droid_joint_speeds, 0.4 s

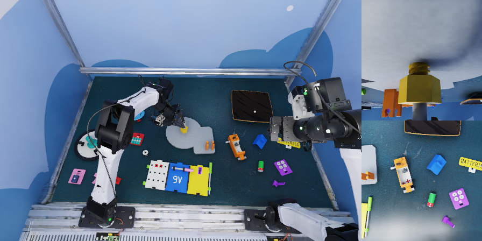R joints 14 63 93 -91 6 11, 201 -279 332, 49 0 -87, -1 -100 -1, 93. L joints -22 131 103 -55 39 -101, 388 31 68, -15 -62 -77, 97 -24 1, 12. Camera -123 27 847, 57 2 -82, 2 -100 0

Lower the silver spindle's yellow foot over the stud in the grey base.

[0.00, 0.00, 0.00, 0.00, 0.00, 0.00, 0.01, 0.00, 0.00, 0.00, 0.00, 0.00, 0.00, 1.00]
